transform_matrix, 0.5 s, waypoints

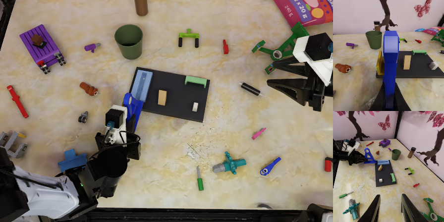R 287 -203 242, 39 82 -41, 92 -38 12, 40. L 258 113 73, 94 -22 -26, -22 -97 2, 12. Camera -2 12 712, 41 1 -91, 1 -100 -1
right matrix: 0.058 0.918 0.392 0.287 0.427 -0.377 0.822 -0.203 0.903 0.119 -0.414 0.242; gripper: 0.040
left matrix: 0.257 -0.222 0.941 0.258 -0.034 -0.975 -0.221 0.113 0.966 0.024 -0.258 0.073; gripper: 0.012

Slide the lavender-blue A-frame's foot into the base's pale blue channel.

right matrix: 0.111 0.912 0.396 0.258 0.304 -0.410 0.860 -0.218 0.946 0.025 -0.323 0.239
left matrix: 0.278 -0.210 0.937 0.264 -0.053 -0.978 -0.203 0.118 0.959 0.007 -0.283 0.056; gripper: 0.000
